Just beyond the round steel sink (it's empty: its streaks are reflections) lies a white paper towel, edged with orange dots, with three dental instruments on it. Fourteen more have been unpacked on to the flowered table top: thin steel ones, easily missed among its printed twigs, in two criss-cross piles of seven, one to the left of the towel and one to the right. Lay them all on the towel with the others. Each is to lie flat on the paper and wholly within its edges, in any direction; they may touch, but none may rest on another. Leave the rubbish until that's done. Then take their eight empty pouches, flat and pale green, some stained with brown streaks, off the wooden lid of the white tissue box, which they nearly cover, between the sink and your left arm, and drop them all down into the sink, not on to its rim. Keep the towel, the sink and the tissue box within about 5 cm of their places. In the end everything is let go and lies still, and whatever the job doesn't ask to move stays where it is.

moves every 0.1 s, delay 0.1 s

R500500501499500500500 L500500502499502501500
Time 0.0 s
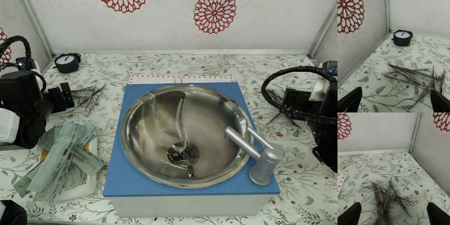C547 R595594356529526592596496471093 L409598364468536588594499534093

R499500501498499500500 L501500503498504502500
R499500503496499501494 L502500507495510504492
R498497505495498501494 L502499511493514505492
R498493508494498502490 L502496515491519507489
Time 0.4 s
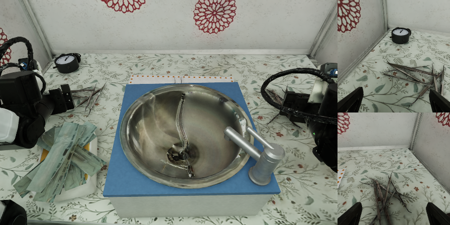C547 R595596355528530591596495472089 L410600364471539588595501531088

R497492510492497502493 L505495517490523508492
R497496510488497502489 L508497517488525509489
R497501508485497503492 L510499515488527509492
R497504507484497503488 L511501514487527509489
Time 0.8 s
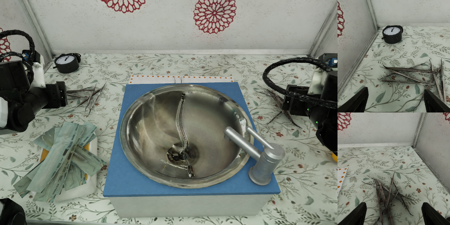C547 R594594358526537589597494475076 L409598369484545588599510513074

R497506505483497503492 L511505512486527509492
R497506505483496503488 L511508511485527509489
R497504505483496504492 L510509510485528509492
R497504505483496504488 L510509509485527508489
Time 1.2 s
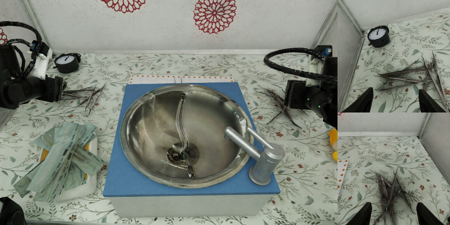C547 R593595361522551583598493479061 L410597375499554584597520488060

R496507505482496503491 L509508508485527508493
R496510503481496503488 L510509506485527508489
R497511502481496503492 L509509504484527508492
R497509502481496503488 L509510503484527507489
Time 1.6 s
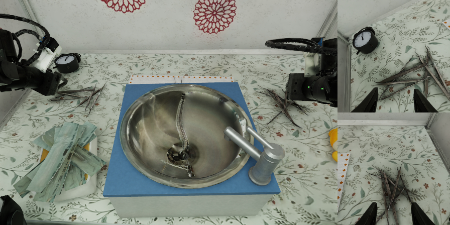C547 R592596364517564575598494483046 L411597380512565575589526463046

R497508502482496502491 L509510502484527507492
R496508502482495502488 L509510500484527506489
R497508501482495502492 L509510499484527506492
R498508501482495503493 L509510498484526506493
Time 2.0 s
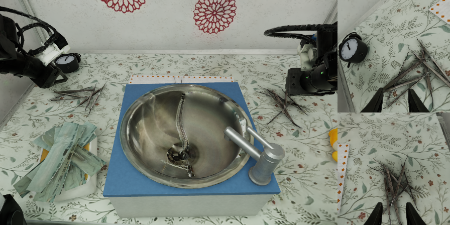C547 R591598366512576564599495487031 L412598385521576562575528440032

R497508501482495503500 L509510497483526506500
R497508500482495503500 L510510496483526505500
R496508499481495503500 L509510495483526505500
R497508498481496503500 L511511493482526506500
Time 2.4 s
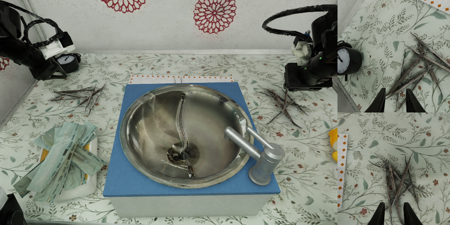C547 R590600369508585551600496492027 L411598389526584547557527422027

R497508497481496503500 L512511491481527506500
R498509496482496503500 L512512490481526506500
R498509494482496503500 L510512488481525506500
R499507493487496502500 L509512483483519504500
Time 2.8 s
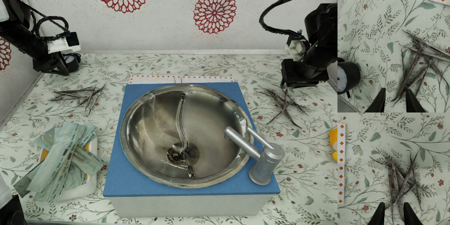C547 R590602371504593538600498496027 L413599394527591532534522409027

R499506493488497502500 L508512482483518504500
R498506493489497502500 L508511482482519504500
R499505496490497502500 L507511485486517505500
R499505496491497502500 L508513481488515504500
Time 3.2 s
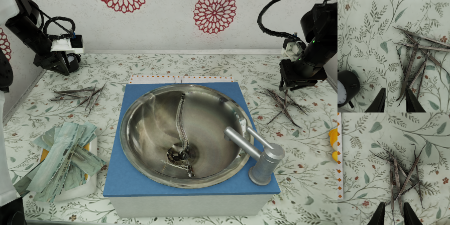C547 R589604371502596528600499498027 L413600396524595520517516403027

R500503495493498502500 L509511475488510501500
R500501496495499502500 L506507482492507500500
R500500497496499501500 L505506487493504499500
R500500498497499501500 L505506490494503499500
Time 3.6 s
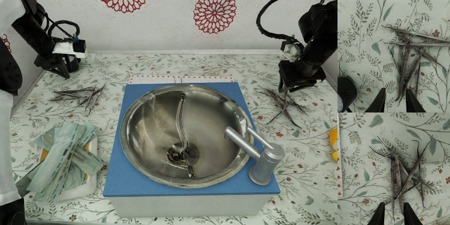C547 R589605370501597523600500500027 L414602393522597513508512401027

L505505490495502498500
L506506491495502498500
L505506492495502498500
L505505494496501498500
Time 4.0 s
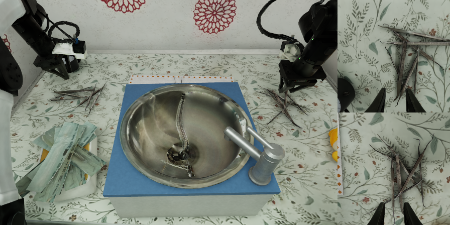C547 R589605370500598521600500500027 L414602392522597511506509401027

L503503497
L502499499
L501497501
L501497502
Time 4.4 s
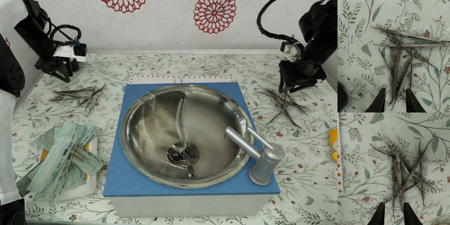C547 R589605369499598521600501501027 L415604391522597506505505400027

L501497502
L501497502
L501497502
L500497502
L500498501
hold
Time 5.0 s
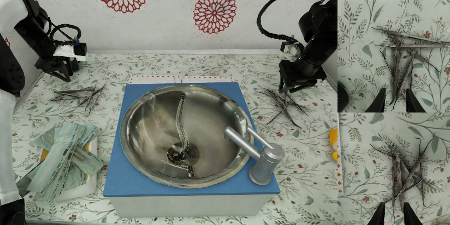C547 R589605369499598521600501501027 L415604391523597507505506400027

hold
hold
R499507499501500500488 L503508500501503501491
R497515499501500500488 L506516501502506501491
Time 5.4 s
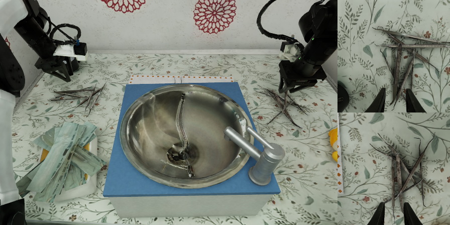C547 R589605370499598521600501501024 L415604391523597507505506400025

R496523497500500500494 L507521502503507501495
R496527495 L505515507507507502500
R496526497 L503508510508506502500
R496522498 L501502511509505502500
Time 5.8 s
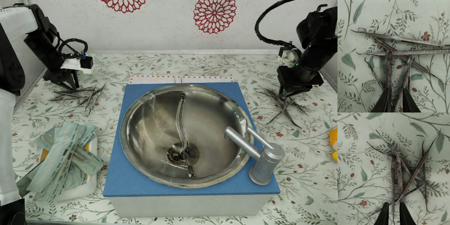C547 R589610369499598521600501501015 L418615388524597502500502400019

R496518498 L500499511508505502500
R497516498 L500499507506503502500
R497515498 L500498506505502502500
R497516497 L500500504504502501500
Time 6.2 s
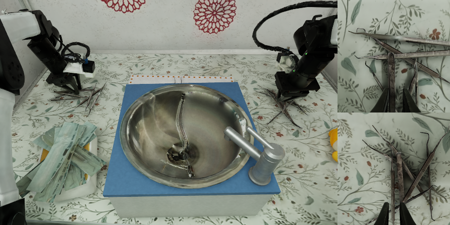C547 R589614369499598521600501501015 L418618390524597505497506400019

R497514496 L500500503503501501500
R497514496 L500503502
R496514496 L500506501
R497513495 L500506500
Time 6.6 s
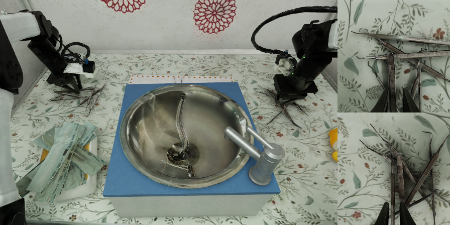C547 R589617370499598522600500501015 L418618391524597508496509400019

R497511495 L500506499
R496508495 L500505498
R496507495 L500505498
R496507495 L500505498
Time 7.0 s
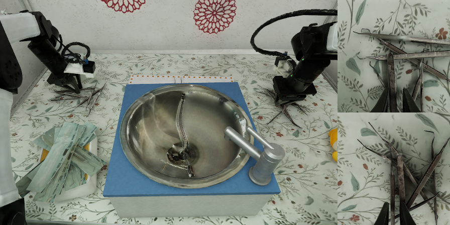C547 R589618370499598522600500501015 L418618392524597509496510401019

R496507494 L500505497
R497506495 L500505497
R498503497 L500505497
L500505497
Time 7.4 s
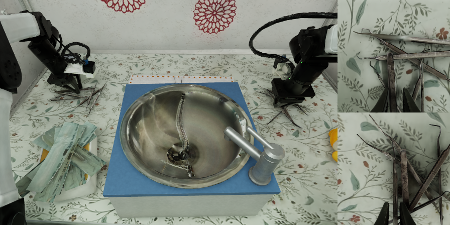C547 R588619369499598521600501500015 L418618392524597510496511401019

L500505497
L500505497
L500505497
L500499499498501501506
L500494500498501501506
